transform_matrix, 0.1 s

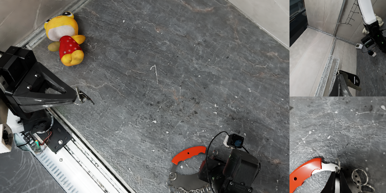R 289 -152 19, 36 25 -90, 39 -91 -9, 8. L 128 148 407, 50 -86 4, -29 -21 -93, 2. Camera 145 -2 750, 19 18 -97, 70 -71 0
right matrix: 0.845 0.394 0.362 0.289 0.320 -0.915 0.248 -0.152 0.428 -0.093 -0.899 0.019; gripper: 0.008
left matrix: -0.815 -0.287 0.503 0.128 -0.459 -0.210 -0.863 0.148 0.353 -0.935 0.039 0.407; gripper: 0.002

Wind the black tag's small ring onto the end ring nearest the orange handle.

right matrix: 0.800 0.408 0.439 0.300 0.318 -0.910 0.266 -0.148 0.508 -0.073 -0.858 0.031; gripper: 0.007
left matrix: -0.815 -0.287 0.503 0.128 -0.459 -0.210 -0.863 0.148 0.353 -0.935 0.040 0.407; gripper: 0.000
